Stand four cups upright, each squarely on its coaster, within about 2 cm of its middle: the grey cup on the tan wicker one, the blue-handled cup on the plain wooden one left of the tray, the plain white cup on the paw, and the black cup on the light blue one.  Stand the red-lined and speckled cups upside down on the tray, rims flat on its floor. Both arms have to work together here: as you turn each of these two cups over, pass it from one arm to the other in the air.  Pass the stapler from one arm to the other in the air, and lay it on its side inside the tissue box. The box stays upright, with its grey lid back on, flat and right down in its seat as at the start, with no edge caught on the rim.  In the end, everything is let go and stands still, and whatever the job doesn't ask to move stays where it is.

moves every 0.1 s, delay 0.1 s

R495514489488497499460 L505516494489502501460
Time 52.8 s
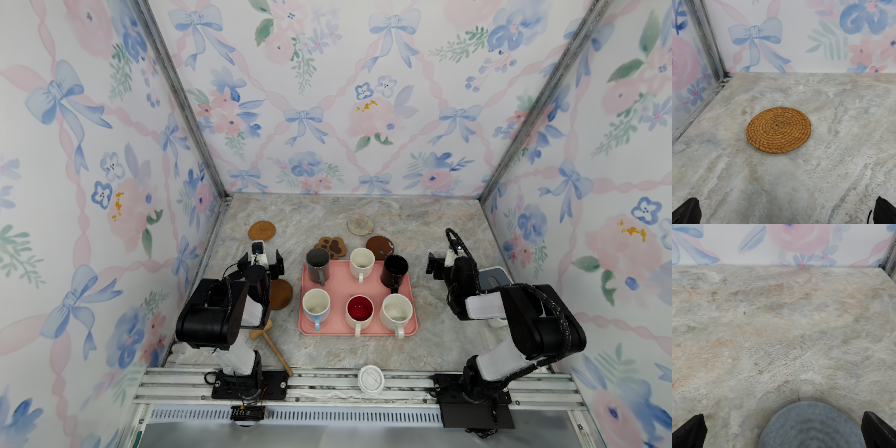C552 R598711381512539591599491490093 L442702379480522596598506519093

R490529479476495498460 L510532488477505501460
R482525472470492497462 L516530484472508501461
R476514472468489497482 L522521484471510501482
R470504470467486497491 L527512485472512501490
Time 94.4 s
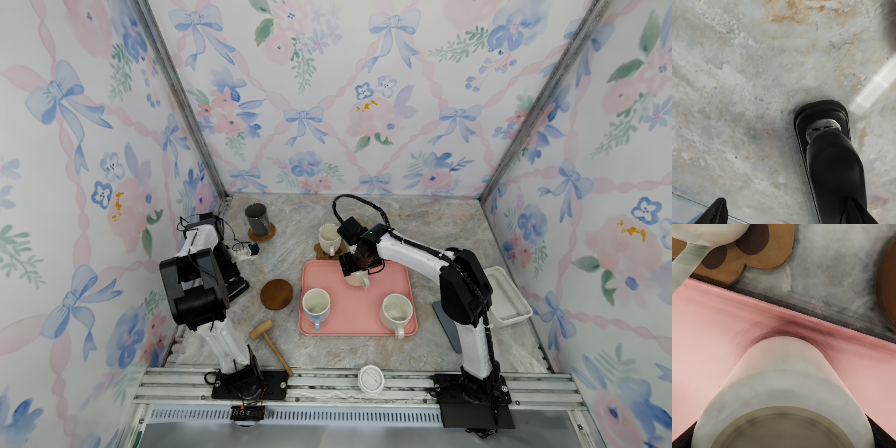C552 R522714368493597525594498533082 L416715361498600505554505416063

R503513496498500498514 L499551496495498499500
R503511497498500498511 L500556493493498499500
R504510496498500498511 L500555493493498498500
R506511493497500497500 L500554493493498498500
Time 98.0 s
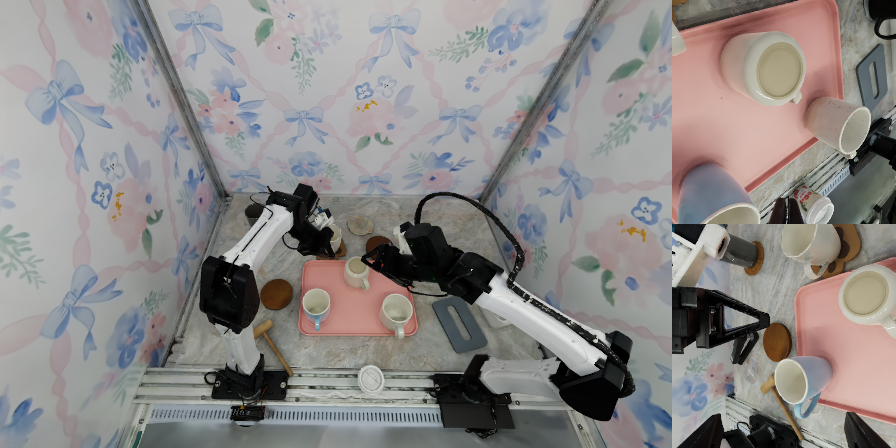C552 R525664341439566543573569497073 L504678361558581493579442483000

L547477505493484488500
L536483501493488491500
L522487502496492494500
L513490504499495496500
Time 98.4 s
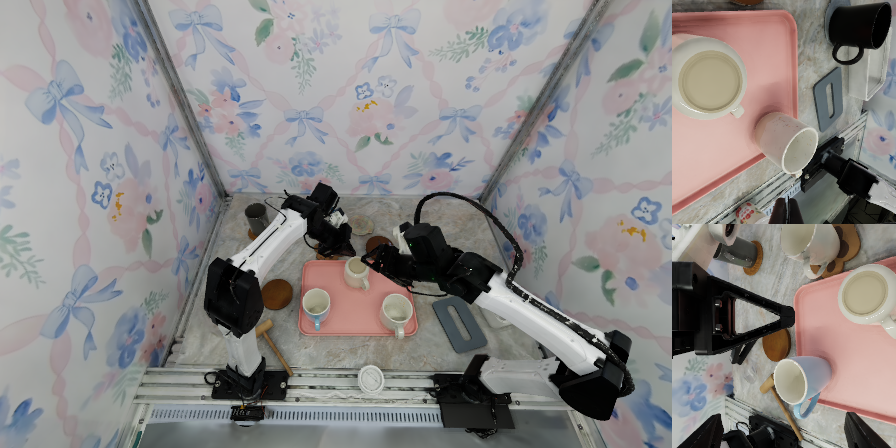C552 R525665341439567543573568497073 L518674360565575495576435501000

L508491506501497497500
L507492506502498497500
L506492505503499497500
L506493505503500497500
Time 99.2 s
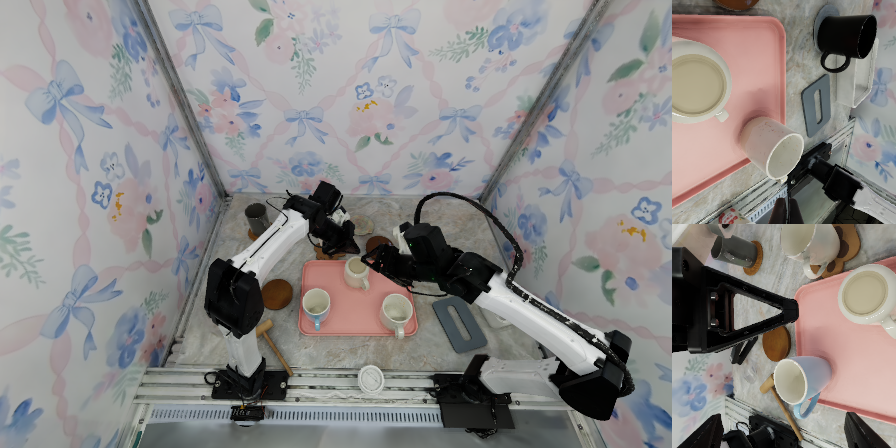C552 R525665341439567543573568497073 L520671362568573497574432502000

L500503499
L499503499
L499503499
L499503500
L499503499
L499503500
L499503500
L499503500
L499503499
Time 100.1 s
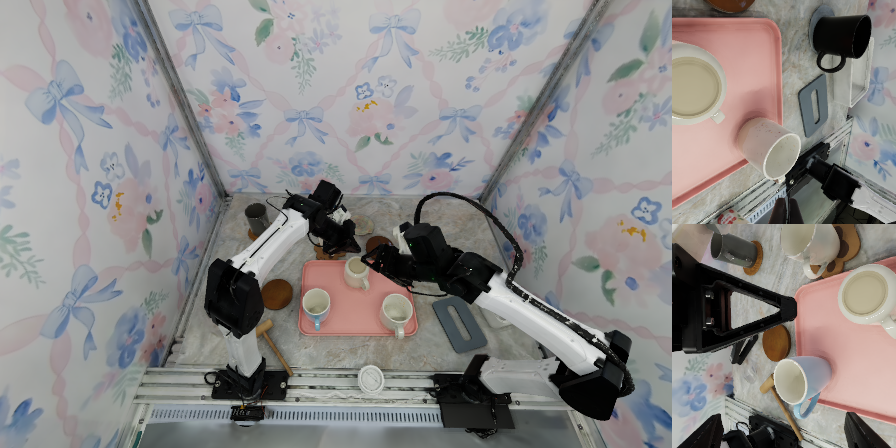C552 R525665341439567543573568497073 L520671362568573497573432502000

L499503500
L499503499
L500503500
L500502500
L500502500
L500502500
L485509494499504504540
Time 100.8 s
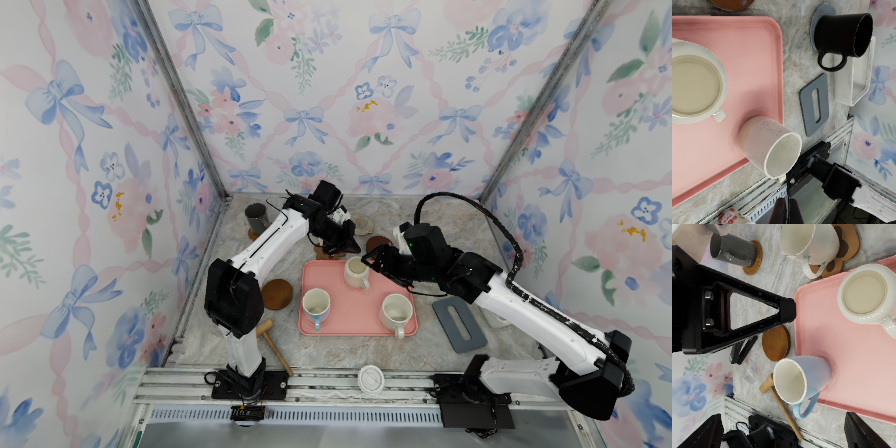C552 R525665341439567543573568497073 L520671362568573497573432502000

L469516487499508509540
L450522483501513513540
L435525484503516515525
L425527485506519517518
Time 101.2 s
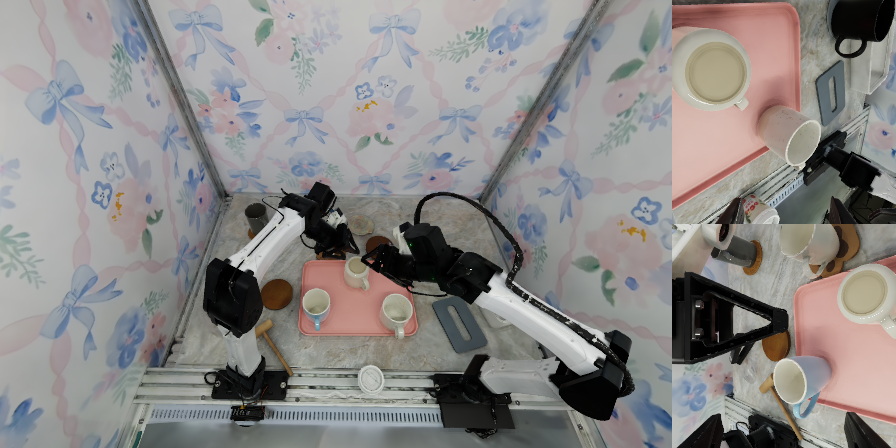C552 R525665341439567543573568497073 L512675359563577492577437496051

L421526486509522518506
L419526486511524519500
L418525487512525519500
L417523488513526520500
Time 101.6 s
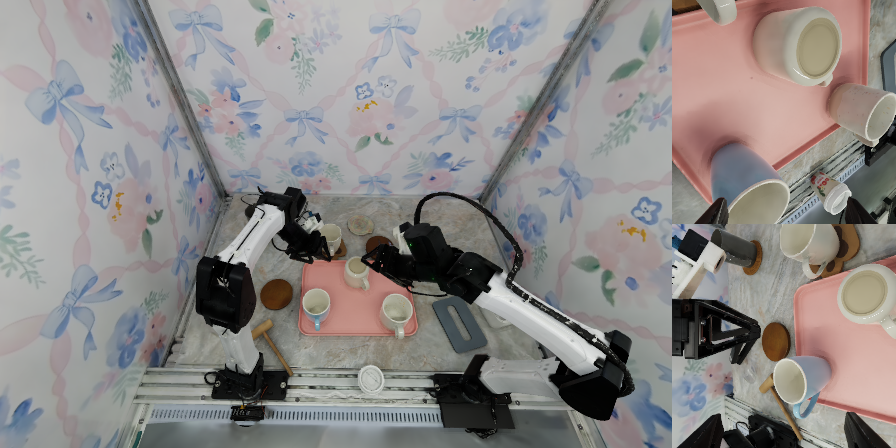C552 R525665341439567543573568497073 L490684359549586489584450478063

L417522489513526520500
L417522490513526520500
L416523490512526521500
L416523492512526521500
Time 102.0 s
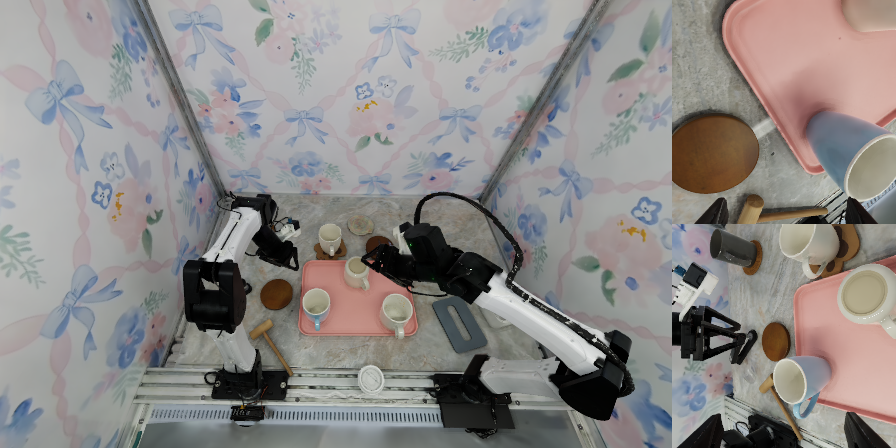C552 R525665341439567543573568497073 L465692357532594491584467456063

L416522494513526522500
L419521495512525521500
L421519495511523521500
L431516495509521518500
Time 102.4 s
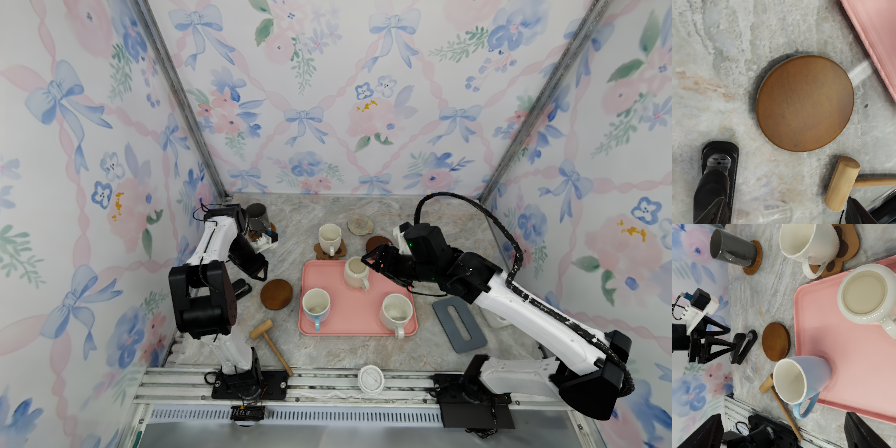C552 R525665341439567543573568497073 L438702354513599496576488436063

L440514494507518516500
L456509492505514512500
L467506489502511509500
L480501491501507506500
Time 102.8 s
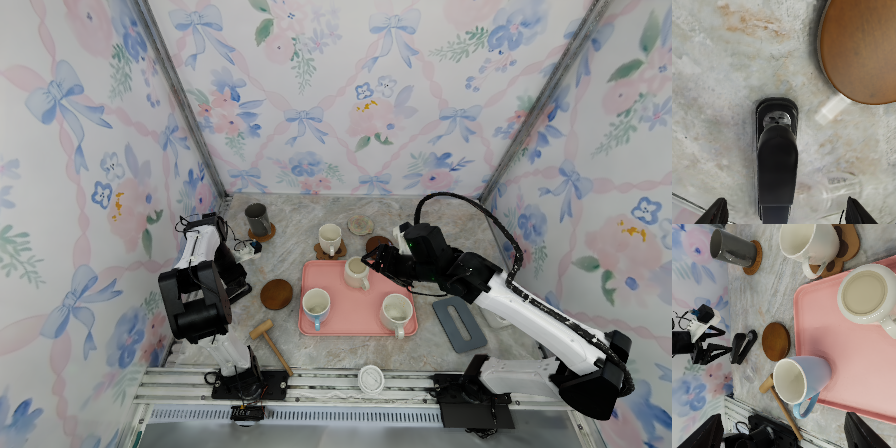C552 R525665341439567543573568497073 L424707352504600500568497427063

L488499493501504504500
L494497495501502503500
L496497495500501503500
L496497494
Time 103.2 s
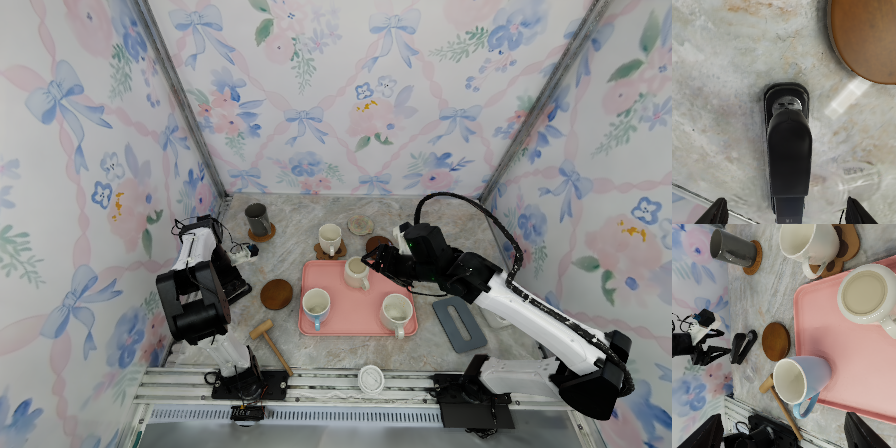C552 R525665341439567543573568497073 L421708352502600501564499423063

L496497494
L497497495
L498498497
L499500498
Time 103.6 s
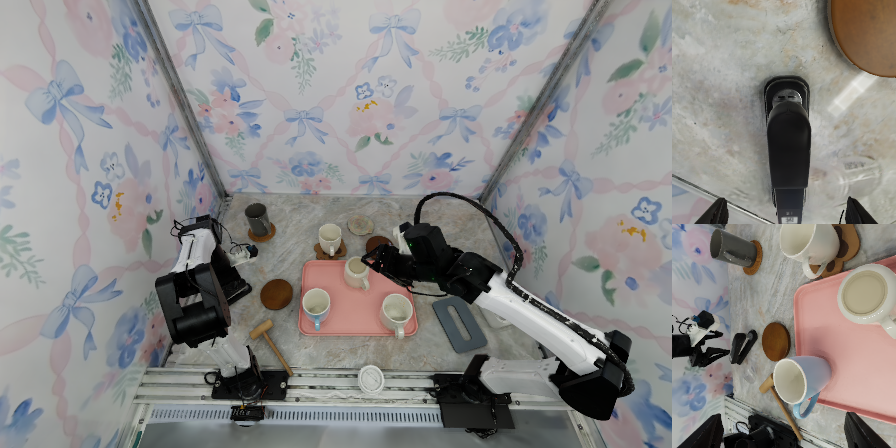C552 R525665341439567543573568497073 L420707351499600501564501423063

L500501498
hold
hold
hold
